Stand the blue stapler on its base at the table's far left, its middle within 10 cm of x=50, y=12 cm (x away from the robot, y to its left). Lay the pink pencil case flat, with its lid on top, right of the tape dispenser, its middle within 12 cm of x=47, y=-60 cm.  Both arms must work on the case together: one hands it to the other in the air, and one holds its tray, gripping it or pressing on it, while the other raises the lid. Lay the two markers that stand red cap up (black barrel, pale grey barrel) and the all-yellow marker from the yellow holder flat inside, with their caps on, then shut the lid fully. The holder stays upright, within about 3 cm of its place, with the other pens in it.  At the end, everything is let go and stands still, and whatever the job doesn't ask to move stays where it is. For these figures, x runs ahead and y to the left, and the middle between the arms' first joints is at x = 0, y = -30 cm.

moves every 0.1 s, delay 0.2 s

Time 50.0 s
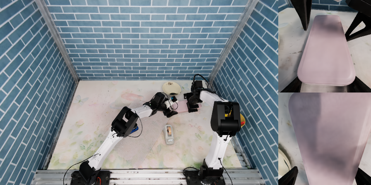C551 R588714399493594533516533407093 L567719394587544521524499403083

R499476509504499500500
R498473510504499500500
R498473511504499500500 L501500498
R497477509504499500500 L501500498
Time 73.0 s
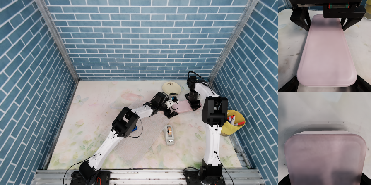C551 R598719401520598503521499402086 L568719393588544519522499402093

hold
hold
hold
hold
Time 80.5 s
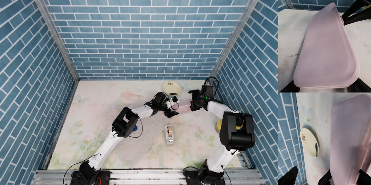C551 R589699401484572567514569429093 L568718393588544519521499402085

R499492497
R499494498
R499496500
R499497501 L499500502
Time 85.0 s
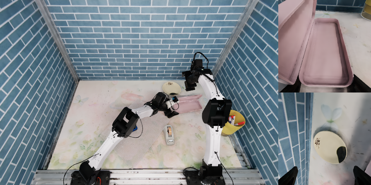C551 R582688429489585551519553417094 L569719393588544518521499402085

R501509494496500500500
R501498498
R500495500
R500495501
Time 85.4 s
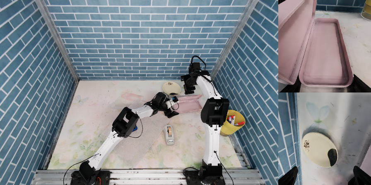C551 R583695426490589543519545412094 L569719393588544518521499402085

R501495501
R500495501
R500495501
R500496501
R500496501
R500496501
R500496501
R502485499501501500500
R504474497
R506465492501503500500
R508465486499503500500
R509479471496503499500
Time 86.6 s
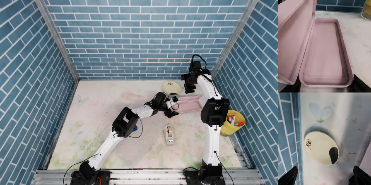C551 R583693427490589544519545413094 L569719393588544518521499402085

R510487462496502499500
R512495455496502499500
R514496461498502499500
R512507477
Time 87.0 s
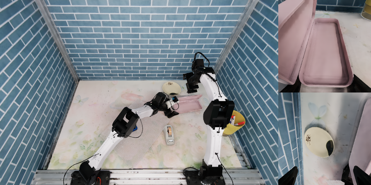C551 R583685418490590542518543411094 L569719393588544518521499402085

R509519488500501499500
R505529498499500498500
R504532504
R503527512499500498500
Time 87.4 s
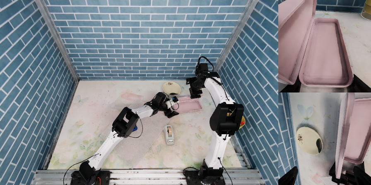C551 R585686408491591540516541410094 L569719393588544518521499402085

R501525516
R500521522
R500517525
R499512526
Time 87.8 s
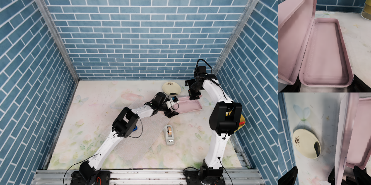C551 R586691410491591540516541410094 L569719393588544518521499402085

R498511522497500499500
R496514518496500499500
R496518513495500499500
R496520509494500499500
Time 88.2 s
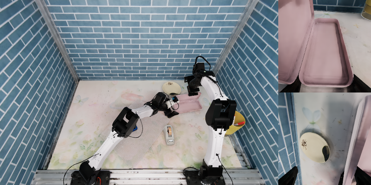C551 R586690420492590543516544411094 L569718393588544519521499402085

R496519505495500499500
R496519505495501499500
R496519505495501500500
R496519507496501500500
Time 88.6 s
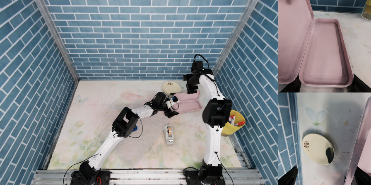C551 R585691423492590542517543411094 L569718393588544519522499402085

R496519508496500500500
R496519507496500500500
R496518506496500500500
R497518502496500500500
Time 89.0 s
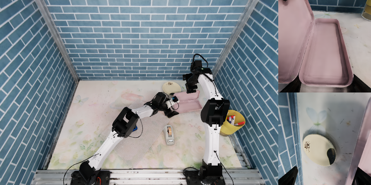C551 R585692425492591541517542411094 L569718393588544519522499402084

R497517500496500500500
R497517499497500500500
R497516499497500500500
R497517499496500500500
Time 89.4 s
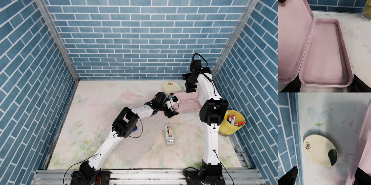C551 R585692427492591541517542411094 L569718393588544519522499402084

R498514500497500500500
R499512500
R500508499
R500502500
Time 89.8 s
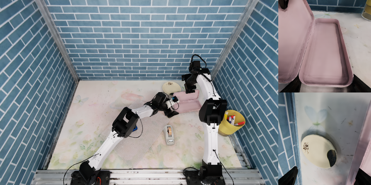C551 R584695427492592539517540410094 L569718393588544519522499402084

hold
hold
R502492489500500499495 L500500499500500500514
R504483478500500499495 L500500499500500500510
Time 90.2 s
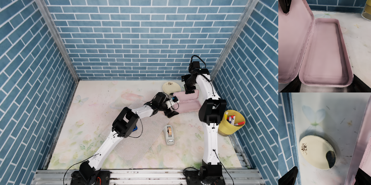C551 R584696427492592538517539410094 L568718393588544519522499402084

R507469473500499499493 L500499500500500500507
R508443480505499498493
R517434486509493494493 L490496499
R524440482507487490493 L480493496
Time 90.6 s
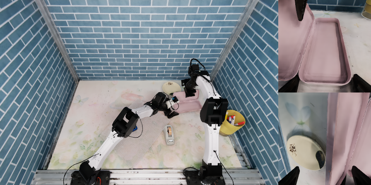C551 R584699420492594532517533407086 L568719393588545519521499402093

R531452478504482486493 L477481494
R538461478503479484493 L477470495
R540465478502478482493 L483458500
R538466477502476482493 L487447502
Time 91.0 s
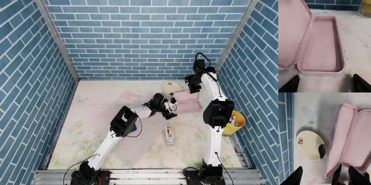C551 R588686416495593536530535411076 L564719390588545517520499402093

R535467475502475482493 L488438502503499497500
R534470474501475482493 L487434500503499498500
R533472473500475482493 L480442496502498500500
R533473474499475482493 L474452492501496502500
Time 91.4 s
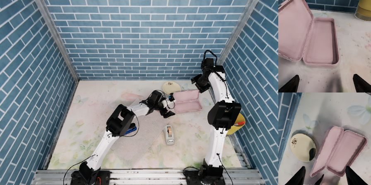C551 R599680411502593535552529420066 L559711389587547516520496402093

R532475473498474482493 L467466487500495505500
R532476472497474482493 L465475486500494507500
R531478470496474483493 L464479487500494507500
R530478469495475483493 L464480488501493508500
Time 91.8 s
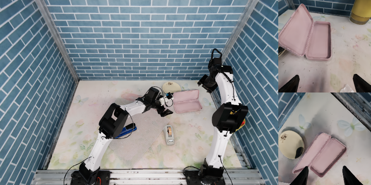C551 R608676405508594534573518434056 L552702384584551516522494403093

R529479468494475484493 L463479489501493508500
R527480468494475484493 L463479489501493508500
R526482467493474485493 L463479489501493508500
R525483466492474485493 L463481488501492508500
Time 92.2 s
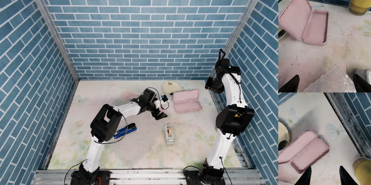C551 R616674398514594531587503451046 L541701377578560516526492404093

R525483467492474486493 L463483487501492509500
R524485466491474487493 L462485487501493509500
R522486466490475488493 L462485487501493509500
R521487465489475489493 L461486487500493509500
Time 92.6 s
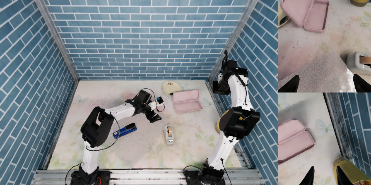C551 R624672391519594526596488473036 L531699371572567518531492405093

R519488464488475489493 L461487486500493509500
R518490463487474490493 L461487486500493510500
R517490462487474491500 L460488485500493510500
R516490462487474492500 L460489484500493510500
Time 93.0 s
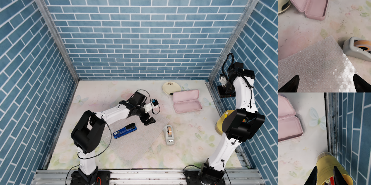C551 R630671383523595520597477497026 L520698365565574519536492407093

R515491462486475493500 L459490483499493510500
R514491462486475494500 L459491483499493511500
R513492462485475495500 L459491483499493511500
R512493461485474496500 L459492482499493511500
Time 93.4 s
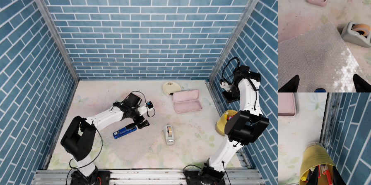C551 R636671374526596512593471523023 L509696359557580519541493409093

R510493461485474497500 L458493482499493511500
R509494460484475498500 L458493482498493511500
R508494461484475499500 L458494481498494511500
R507495460483475499500 L458494480498494511500
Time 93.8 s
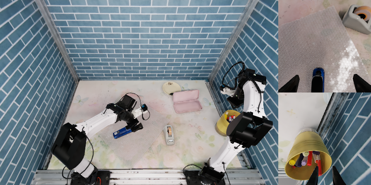C551 R640672365528596504584473548023 L498695353548585519546494411093

R504494468488481500500 L469495486499495509500
R502494470489483500500 L471495487499495509500
R502494472490484500500 L473496488499496508500
R502496471489485500500 L471496488500496508500
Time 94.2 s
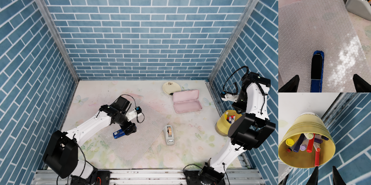C551 R644673358529596497572480567023 L489694347540590518549495413093

R501495475492489501500 L477495491501496506500
R500497480494492501500 L481494493501497506500
R499499483496494501500 L483495494501497505500
R498501484497495501500 L482495495501497505500
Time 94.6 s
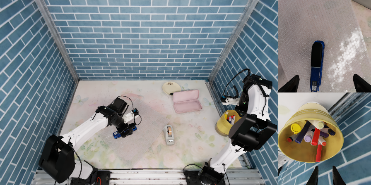C551 R645674354530595492564486576023 L483694344535592517551496414093

R499500486499496500500 L482494495501497505500
R500498488 L484494495501497504500
R500497490500498499500 L485495495501497504500
R500498490 L484495495501497504500
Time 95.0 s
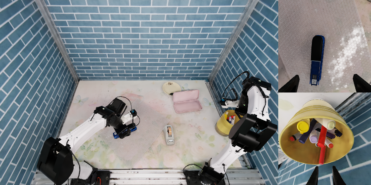C551 R645676351529595489560491579023 L480694342532593516553497415093

R500498490500498500500 L486495496502497504500
R499497490 L489495498502497503500
R499493491 L491495499502498503500
R499492491 L492495500502498502500
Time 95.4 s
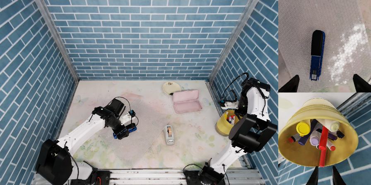C551 R645678351530595489559491580023 L477694341530594515554497416093

R498492491 L493495501502498502500
R498492491 L493495501502498502500
R498493492 L495496501502498502500
R498497494 L496497501
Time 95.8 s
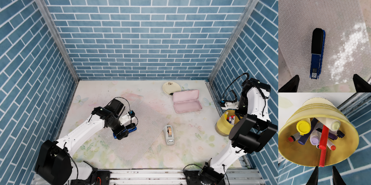C551 R645678350530595489558490581023 L476694340529594516554497416093

R498501496 L498498501
R498503498
R498502499
R499502499 L501499501
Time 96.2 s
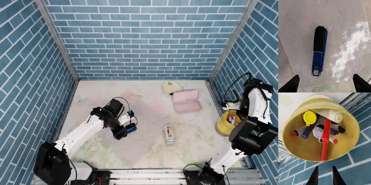C551 R646676349531595491558489581023 L475693340527595517555500416093

R499501500 L501499501
L501499501
L501499501
L501499501
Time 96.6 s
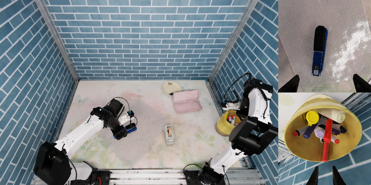C551 R645676348531595490558490581023 L475693340527595517555500416093

L501499501
L501499501
hold
R501504501499498500500 L496501510500507499495
R502507501497496501500 L491504518500513499495
R504511500497496501500 L495514519500514500493
R505515500497497501500 L504525513500514500493
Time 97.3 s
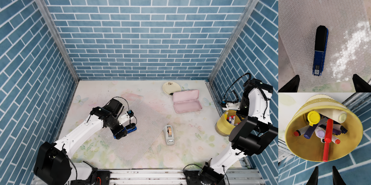C551 R645676348530595490558490581023 L474693342527595518555500416090

R506518500 L512530507500511499493
R507518501 L515533505500508498493
R507516502 L515533504500506498493
R507514503 L515530503500505498493
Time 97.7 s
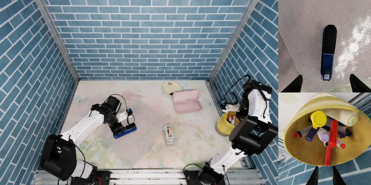C551 R645679347529595487556494583023 L472699347528595516548500413081

R507511504 L513525503500504498493
R506509504 L510518502500503498493
R505508503 L509516501500503499493
R505508503 L508516499499503499493
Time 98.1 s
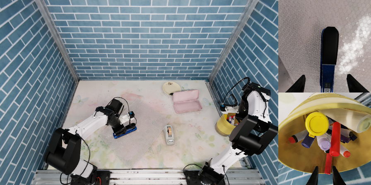C551 R646683347529595487556494583023 L474706348528595515546500411070

R504508502 L508518498498503499493
R505507502 L507519497498502500493
R504507502 L507519497498502500495
R504507502 L507518497
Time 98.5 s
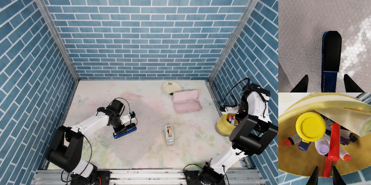C551 R647684347529595487556494583023 L476708350529594516546501411060

R503507502 L505516497
R503506502 L504514496
R503504502 L503512495
R503504502 L503511495
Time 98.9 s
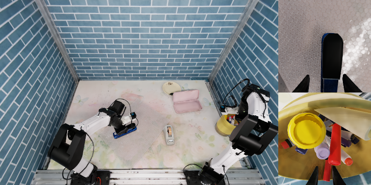C551 R647685347529595488556494583023 L477710350529594516545501411057

R503504501 L502511494
R502503501 L502511494497502500500
R502502501 L501509494
R501501501 L501505497
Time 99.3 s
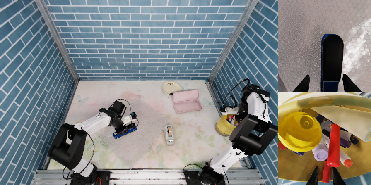C551 R648686347530595488555493583023 L477711350529594516545501411057

L502501499
L502500500
hold
hold
